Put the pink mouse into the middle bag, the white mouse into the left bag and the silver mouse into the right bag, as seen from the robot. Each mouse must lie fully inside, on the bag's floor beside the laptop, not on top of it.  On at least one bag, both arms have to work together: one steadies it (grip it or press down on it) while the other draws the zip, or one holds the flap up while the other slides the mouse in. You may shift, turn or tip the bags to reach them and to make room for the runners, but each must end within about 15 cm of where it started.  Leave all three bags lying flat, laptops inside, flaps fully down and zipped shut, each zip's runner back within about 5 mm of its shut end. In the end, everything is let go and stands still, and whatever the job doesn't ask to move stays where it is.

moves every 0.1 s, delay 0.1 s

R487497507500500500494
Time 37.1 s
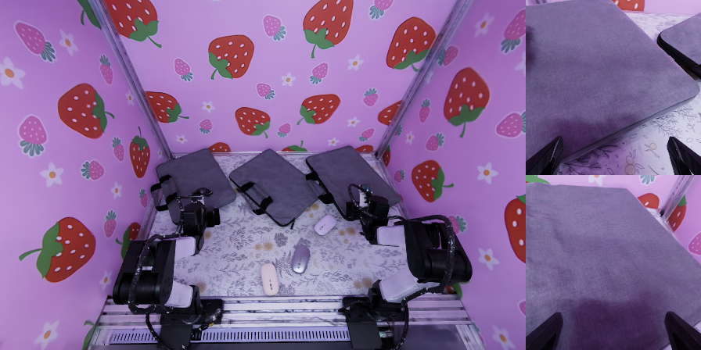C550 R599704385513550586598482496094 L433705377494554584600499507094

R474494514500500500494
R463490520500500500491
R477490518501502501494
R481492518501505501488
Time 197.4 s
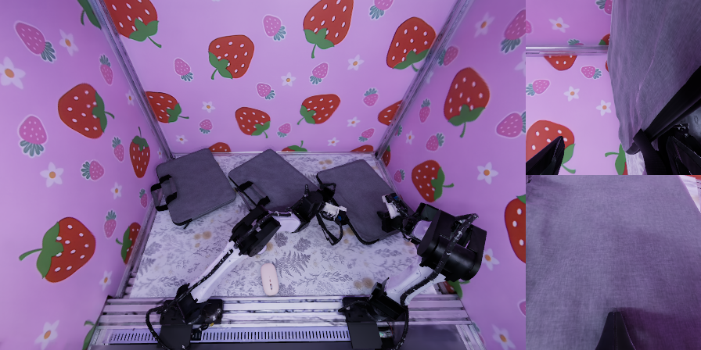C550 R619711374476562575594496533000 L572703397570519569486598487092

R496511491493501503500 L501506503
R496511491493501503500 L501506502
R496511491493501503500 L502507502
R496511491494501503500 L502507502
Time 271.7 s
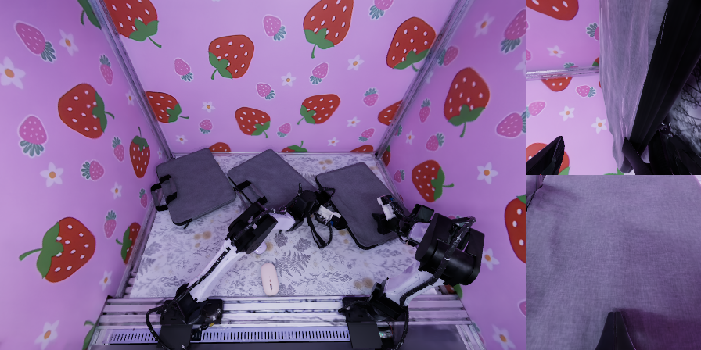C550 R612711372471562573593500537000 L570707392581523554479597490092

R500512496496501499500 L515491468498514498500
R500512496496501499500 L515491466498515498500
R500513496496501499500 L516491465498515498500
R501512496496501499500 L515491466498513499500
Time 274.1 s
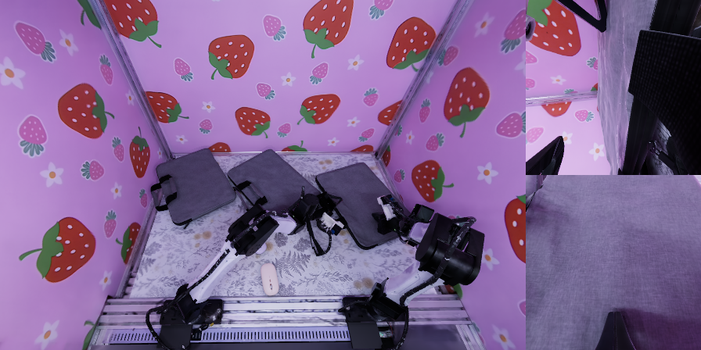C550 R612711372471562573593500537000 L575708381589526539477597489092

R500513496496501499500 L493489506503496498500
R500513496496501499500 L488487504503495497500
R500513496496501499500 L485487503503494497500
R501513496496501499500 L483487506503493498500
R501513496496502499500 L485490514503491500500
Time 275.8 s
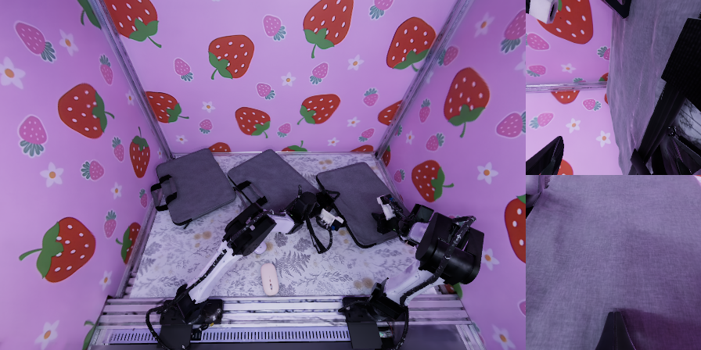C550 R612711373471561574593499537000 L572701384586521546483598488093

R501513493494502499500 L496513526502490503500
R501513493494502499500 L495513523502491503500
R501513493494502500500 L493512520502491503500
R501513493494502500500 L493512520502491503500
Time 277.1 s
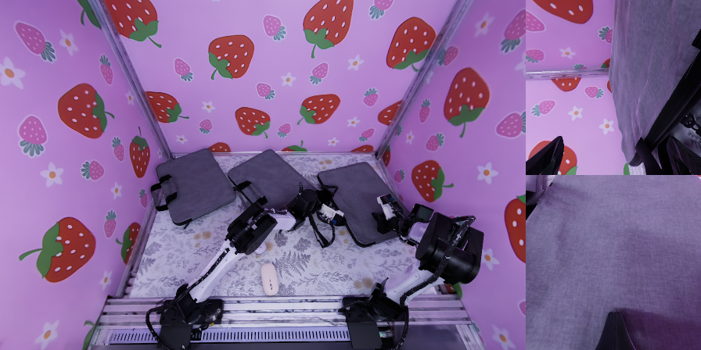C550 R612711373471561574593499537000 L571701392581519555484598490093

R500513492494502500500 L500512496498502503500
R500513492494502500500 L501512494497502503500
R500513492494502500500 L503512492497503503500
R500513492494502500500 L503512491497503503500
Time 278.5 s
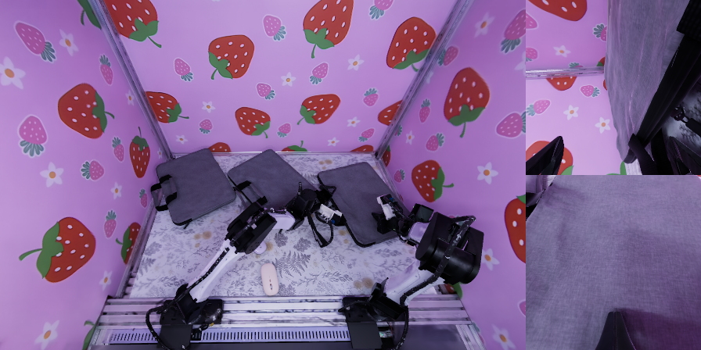C550 R612711373471561574593499537000 L571704392581522554481598489093

R500513492494502500500
R500513492494502500500
R500513492494502500500
R500513492494502500500
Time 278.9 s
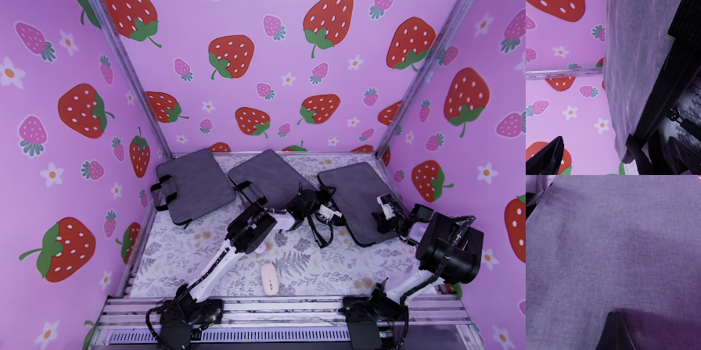C550 R612711373471561574593499537000 L571704392581522554481598488093

R500513492494502500500
R500513492494502500500
R500513492494502500500 L502498502
R500513492494502500500 L504498503500499500500
R500513492494502500500 L505498504
R500513492494502500500 L507497506500498499500
R500513492494502500500 L508494505501500499500
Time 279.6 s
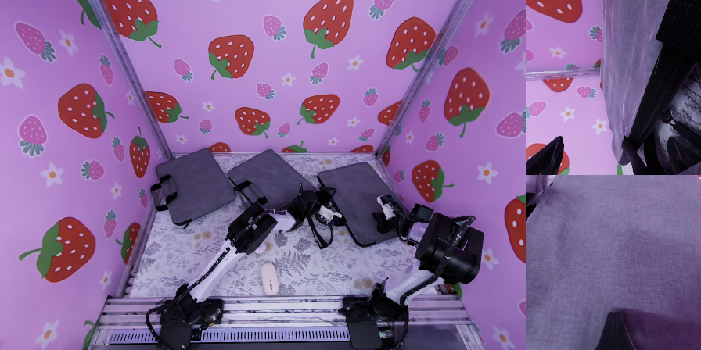C550 R612711373471561574593499537000 L571706391581523554480597488093

R500513492494502500500 L507492503501502498500
R500513492494502500500 L505491500501505499500
R500513492494502500500 L506491497501508499500
R500513492494502500500 L505491497501509499500
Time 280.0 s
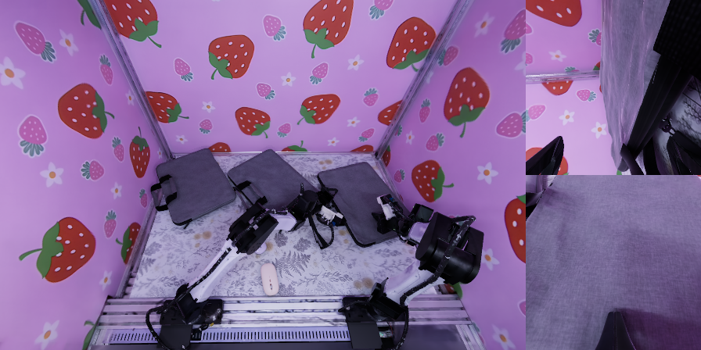C550 R612711373471561574593499537000 L573706391583523551480597488093

R500513492494502500500 L505490496501510498500
R500513492494502500500 L506490495501511498500
R500513492494502500500 L507490493501512498500
R500513492494502500500 L508490491501512498500
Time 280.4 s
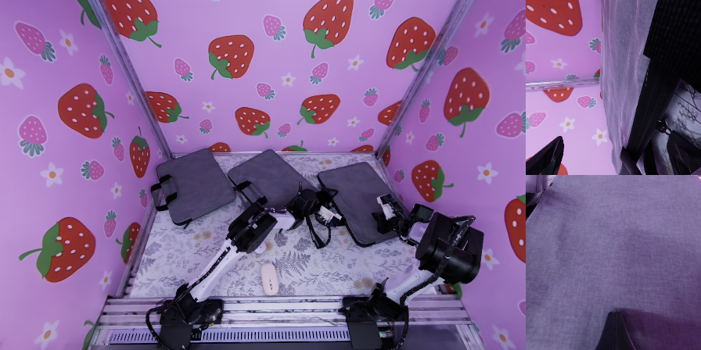C550 R612711373471561574593499537000 L573706390586523545479597490093

R500513492494502500500 L509490489500512498500
R500513492494502500500 L510490487500512498500
R500513492494502500500 L511490485500513498500
R500513492494502500500 L512490483500514498500
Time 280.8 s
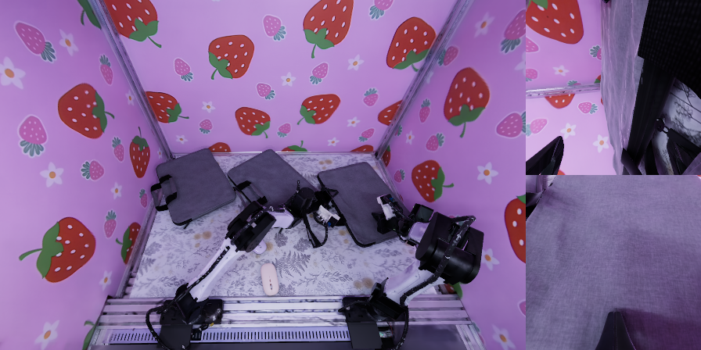C550 R612711373471561574593499537000 L572706389589523540478597492093

R500513492494502500500 L514490481499514498500
R500513492494502500500 L514490479499515498500
R500513492494502500500 L515490477499516498500
R500513492494502500500 L514490478499514497500
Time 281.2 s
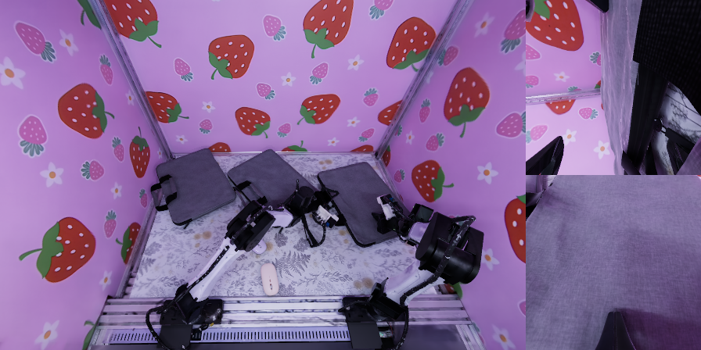C550 R612711373471561574593499537000 L573706388591524535477597493093

R500513492494502500500 L514490480499512497500
R500513492494502500500 L514490481499511497500
R500513492494502500500 L514490482499510497500
R500513492494502500500 L513490483499510497500
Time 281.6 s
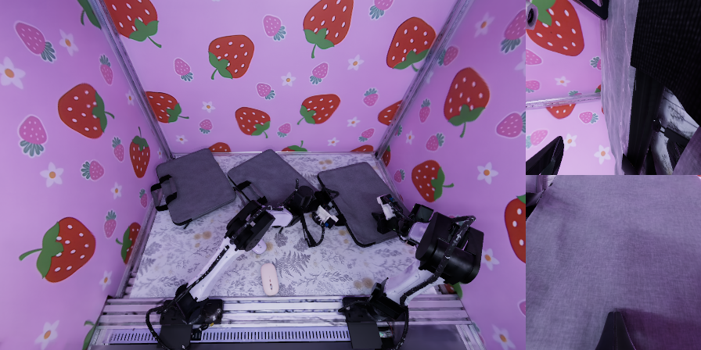C550 R612711373471561574593499537000 L573706387591524533477597494093

R500513492494502500500 L513490483499509497500
R500513492494502500500 L513490484499509497500
R500513492494502500500 L512490485499507497500
R500512492494502500500 L511490487500506497500
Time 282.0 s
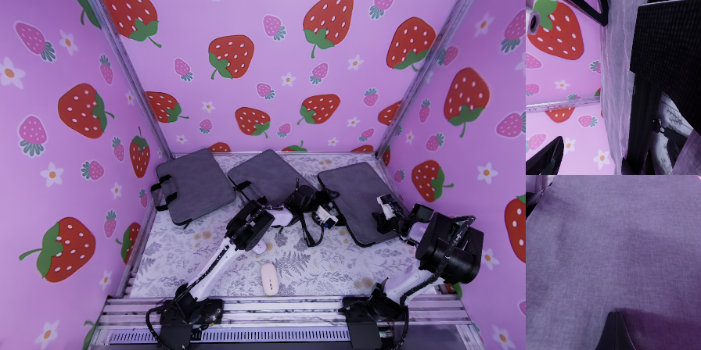C550 R613711373472561574593498537000 L573707386592525529476597493093

R500512492494501500500 L510490488500505497500
R500512492494501500500 L510490489500505497500
R500513492494502500500 L510490490501504497500
R499512492494501500500 L509490490501504497500
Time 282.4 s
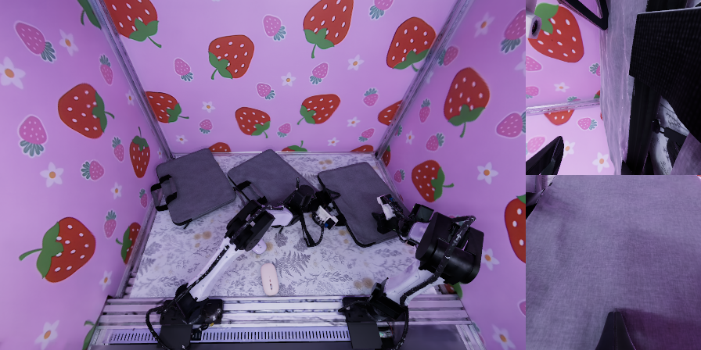C550 R613711373472561574593498537000 L574707386593525528476597493093

R499513492494502500500 L509489490501504496500
R500512492494502500500 L509490491501504496500
R500513492494502500500 L509490491501503496500
R500513492494501500500 L509489491501503496500
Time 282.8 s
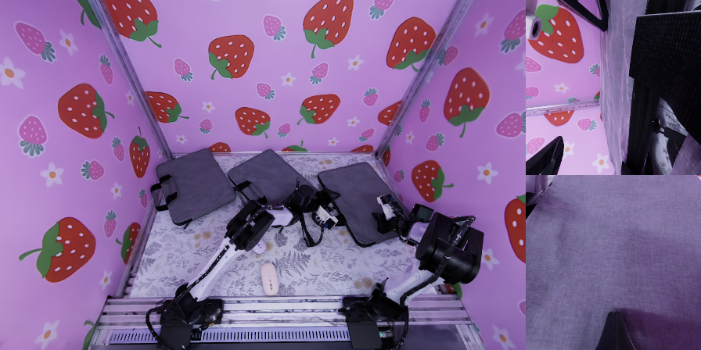C550 R613711373472561574593498537000 L574707386593525528476597493093

R499513492494501500500 L509490491501503496500
R499513492494501500500 L509490491501503496500
R499512492494502500500 L509489491501503496500
R500512492494502500500 L509489491501503496500
R500513492494502500500 L509489491501503496500
R500513492494501500500 L506490494501503496500
R499513492494501500500 L504490497501502496500
R499512492494501500500 L501490500501502497500
R499513492494502500500 L499490502501501497500
R500512492494502500500 L497491505501500497500
R500513492494502500500 L495491507501500497500
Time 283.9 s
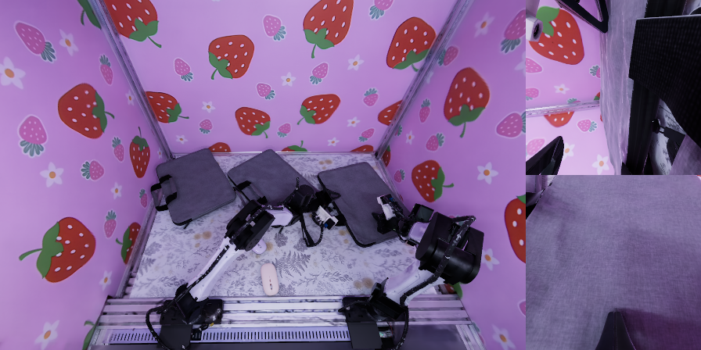C550 R613711373472561574593498537000 L574707385593525527476597493093

R500513492494501500500 L495491508501499497500
R499513492494501500500 L493491510501498497500
R500513492494502500500 L491492513502497497500
R499512492494502500500 L490492514502497497500
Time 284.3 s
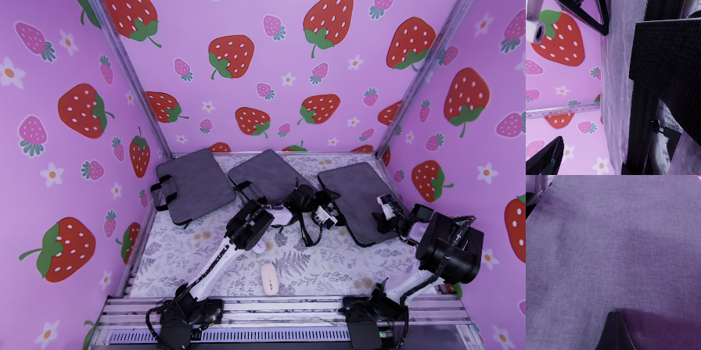C550 R613711373472561574593498537000 L574706385594524525477597493093

R499513492494502500500 L491492514502496497500
R499513492494501500500 L491493514502495498500
R500513492494501500500 L491494515501495498500
R500512492494501500500 L491494515502495498500
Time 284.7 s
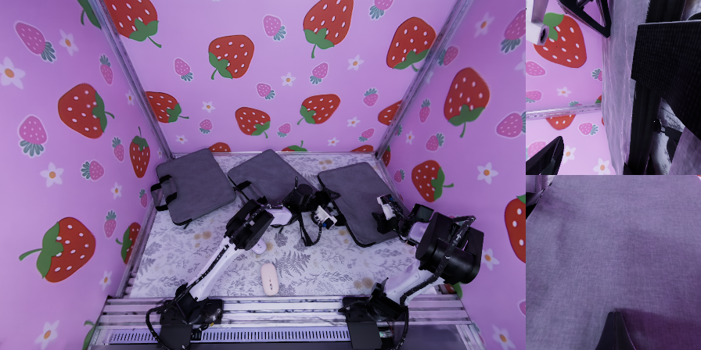C550 R613711373472561574593498537000 L573706385594523523477597493093

R499513492494502500500 L491494515502495498500
R499513492494502500500 L492495514501495499500
R499513492494502500500 L493498512501495500500
R500513492494501500500 L494500509500496501500
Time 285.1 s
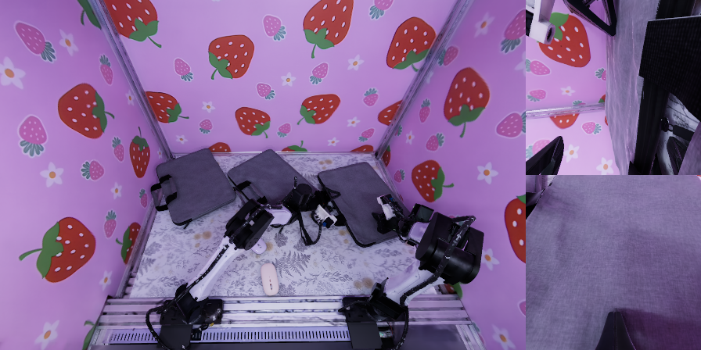C550 R613711373472561574593498537000 L573704385595521524480598494093

R500513492494501500500 L494501509500496501500
R500513492494501500500 L495501507500496501500
R499512492494501500500 L496501505500497501500
R499512492494501500500 L497502503
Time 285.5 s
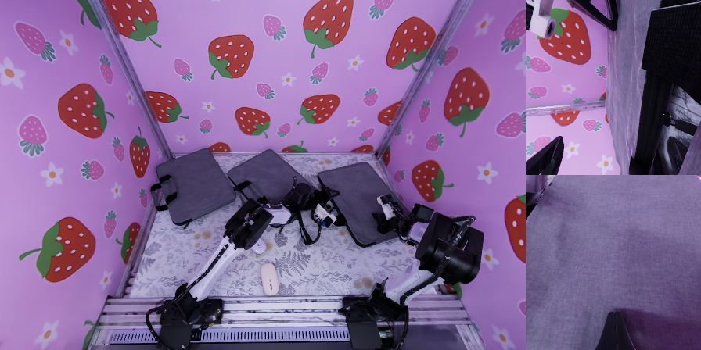C550 R613711373472561574593498537000 L573704387595521525480598494093

R499513492494501500500 L497501503
R499513492494502500500 L497502503
R500513492494502500500 L498501503
R500512492494502500500 L498500503
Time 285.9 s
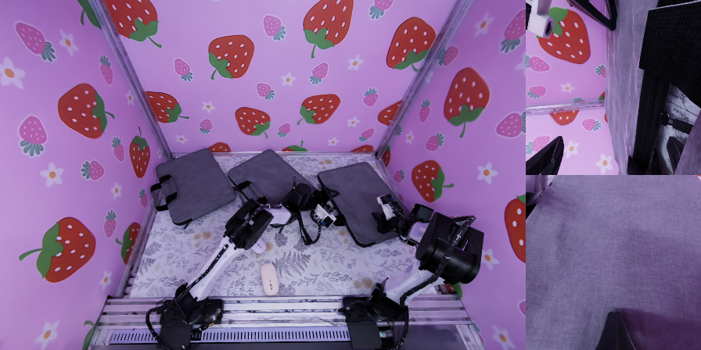C550 R613711373472561574593498537000 L572705387594521526480598494093

R500513492494501500500 L498499502
R500513492494501500500 L499499502
R500512492494501500500 L499498502
R499513492494501500500 L499498501
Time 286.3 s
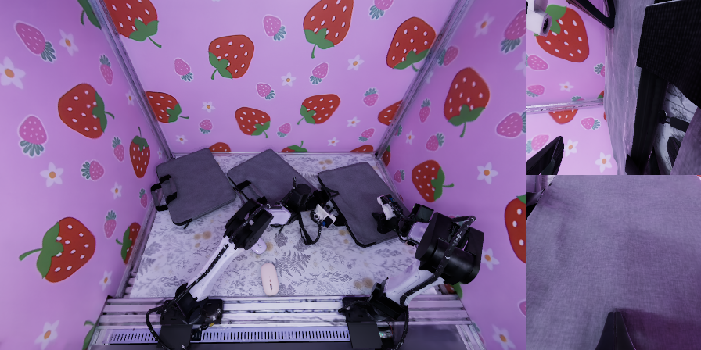C550 R613711373472561574593498537000 L572705387594521527480598493093

R499512492494501500500 L499498501
R499513492494501500500 L500498501
R499513492494502500500 L500498501
R500512492494502500500 L500498501
R499513492494502500500 L500497501
R500513492494501500500 L500497501
R500512492494501500500 L500497501
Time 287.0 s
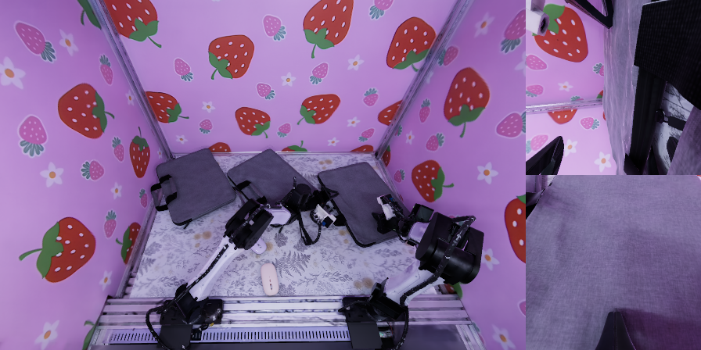C550 R613711373472561574593498537000 L572706387594522527479598493093

R499513492494501500500 L500496501
R499513492494501500500 L501495503
R499513492494502500500 L502495504
R500512492494502500500 L503494505
R500513492494502500500 L505493506
R500512492494501500500 L506493506
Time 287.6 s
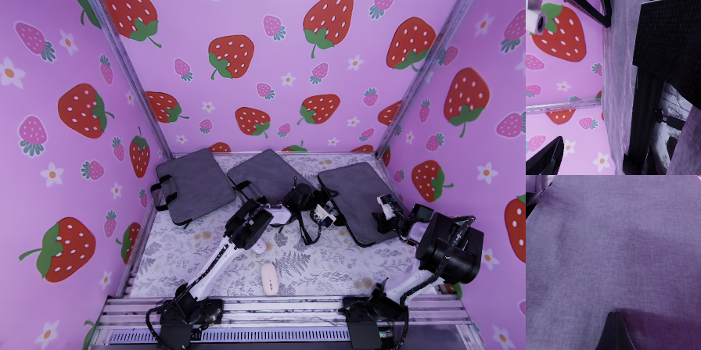C550 R613711373472561574593498537000 L572706387593524527477597492093

R500512492494501500500 L507494506
R499513492494501500500 L508497504
R499513492494501500500 L508501503
R499513492494501500500 L507505501
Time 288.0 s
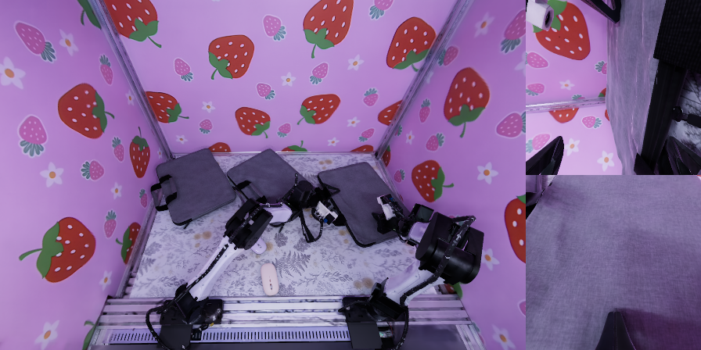C550 R613711373472561574593498537000 L574702389593522528479597493093

R499513492494502500500 L506508499
R499513492494502500500 L505509499
R500513492494502500500 L505509499
R500513492494501500500 L505509498
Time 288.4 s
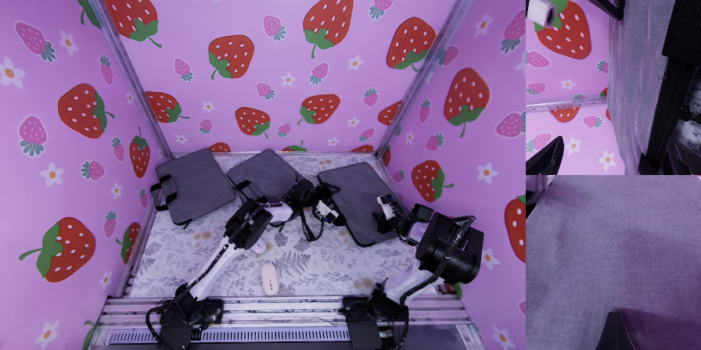C550 R613711373472561574593498537000 L574702390593522528479598494093

R499513492494501500500 L503508497
R500513492494502500500 L502508496
R500513492494502500500 L501506496
R499513492494502500500 L501504496
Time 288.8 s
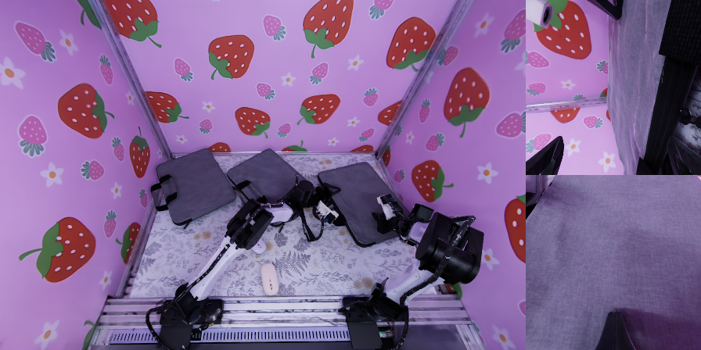C550 R613711373472561574593498537000 L575703390594521528480598494093

R499513492494501500500 L501502497
R500513492494501500500 L501502497
R500513492494501500500 L501502497
R500513492494502500500 L501502497
R499513492494501500500 L501502498
R499513492494502500500 L501502498
R500512492494502500500 L500502498
R500513492494502500500 L500502498
R500513492494501500500 L500502499
R499513492494501500500 L500502499
R500512492494502500500 L500502499
R499513492494502500500 L500502499
R500513492494502500500 L499502499
R499513492494501500500 L499502500
R500513492494501500500 L499502499
R500513492494501500500
R499513492494502500500
R499513492494502500500
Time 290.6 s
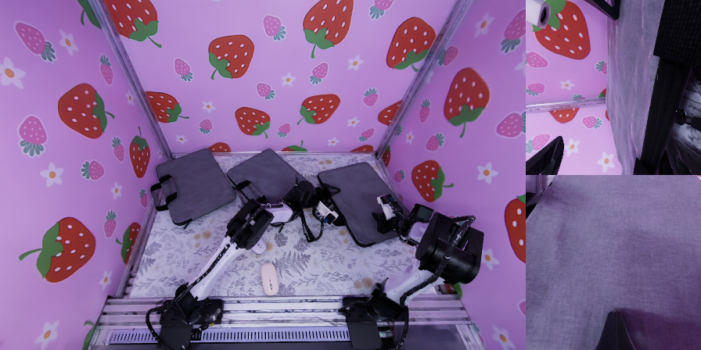C550 R613711373472561574593498537000 L574704390594522528479598494093

R499513492494502500500
R500513492494501500500
R500513492494501500500 L502499498500501500500
R500513492494501500500 L503500496500503500500
R499513492494501500500 L503500494500504500500
R499513492494501500500 L504500494500505500500
R499513492494502500500 L504501492500505500500
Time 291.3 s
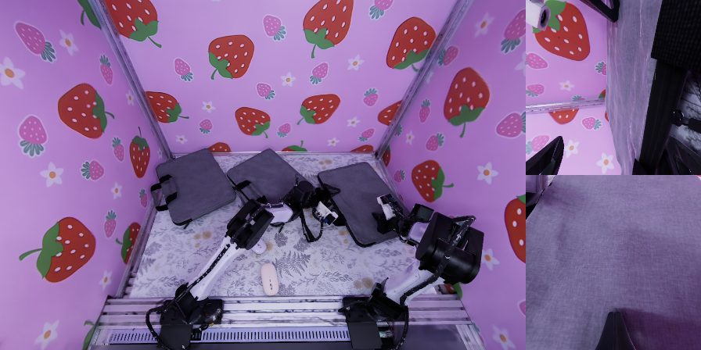C550 R613711373472561574593498537000 L575704389594522526479598494093

R499512492494502500500 L505500492500505500500
R500513492494502500500 L505499491501506500500
R499513492494501500500 L506499490501506500500
R500513492494501500500 L506499490501507500500
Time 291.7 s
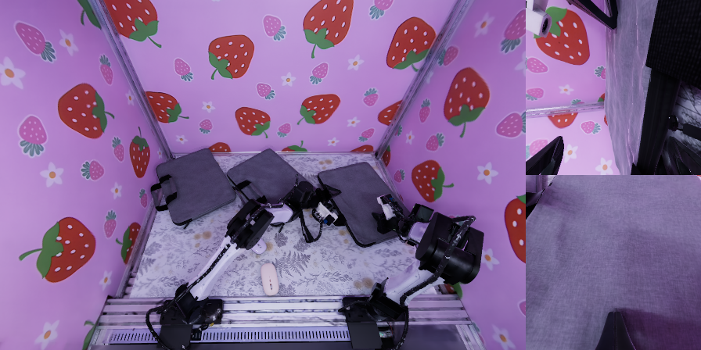C550 R613711373472561574593498537000 L575704388595522523479598494093

R500513492494501500500 L507498490501506500500
R500513492494502500500 L507498489501506500500
R499513492494501500500 L507496489502506500500
R499513492494502500500 L508496487502506499500
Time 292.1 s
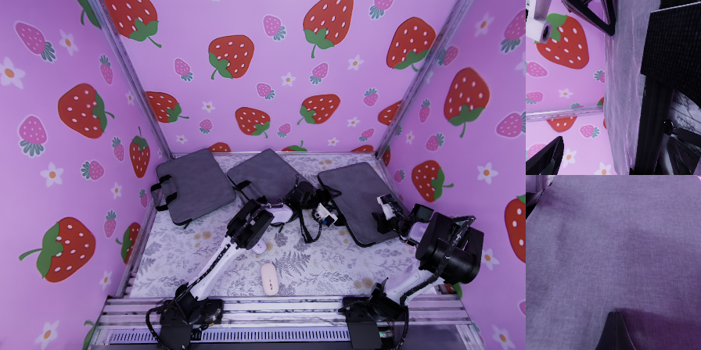C550 R613711373472561574593498537000 L575705387595522521479598494093

R499513492494502500500 L509496485501507499500
R500513492494502500500 L509496483501507499500
R500513492494501500500 L510496481501508499500
R499513492494501500500 L510496479501508499500
R500513492494502500500 L511496477501509499500
R499513492494502500500 L512496475501509499500
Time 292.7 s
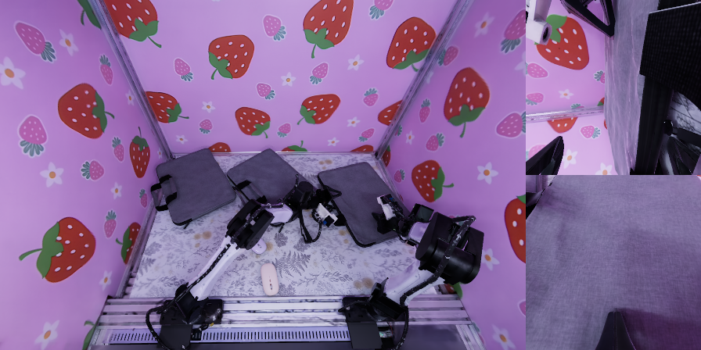C550 R613711373472561574593498537000 L575705387595522521479598495093

R499513492494502500500 L512495473501510499500
R499513492494501500500 L513495471500510499500
R500513492494501500500 L514495469500511499500
R500513492494501500500 L514494470500511499500
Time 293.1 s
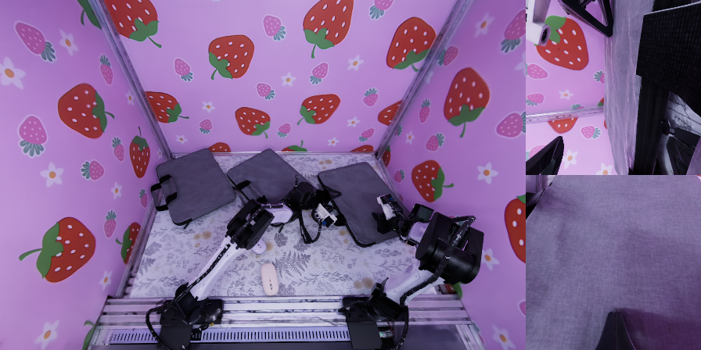C550 R613711373472561574593498537000 L575706386595522521478598495093

R499513492494502500500 L514493470500511499500
R499513492494501500500 L514493471500510499500
R500513492494502500500 L514493471500510499500
R500513492494502500500 L514493471499510499500
R499513492494502500500 L515492471500510499500
R499513492494501500500 L514491473499510499500
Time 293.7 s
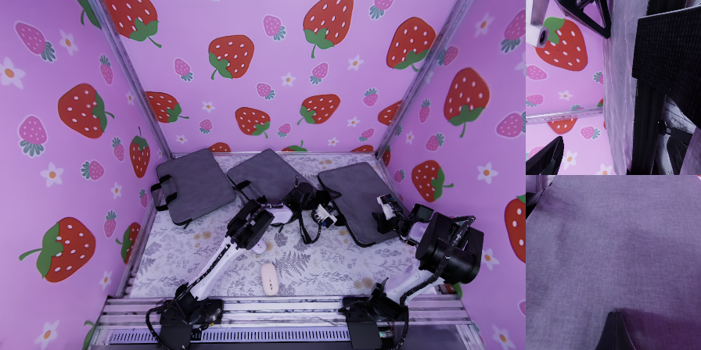C550 R613711373472561574593498537000 L575706385595523520478597496093

R500513492494501500500 L512491476499509499500
R500513492494501500500 L509491481499508498500
R499512492494502500500 L507490487500506498500
R499513492494501500500 L504490493500503498500
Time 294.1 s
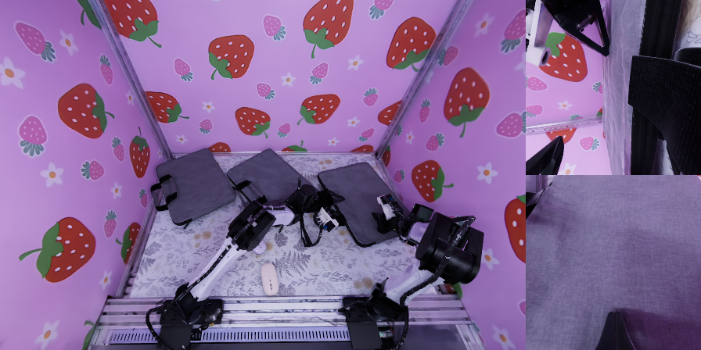C550 R613711373472561574593498537000 L578707379597523512477597496093

R499513492494502500500 L501489499
R500513492494501500500 L499490505
R500513492494502500500 L497490509501497499500
R499513492494501500500 L496491512502496499500
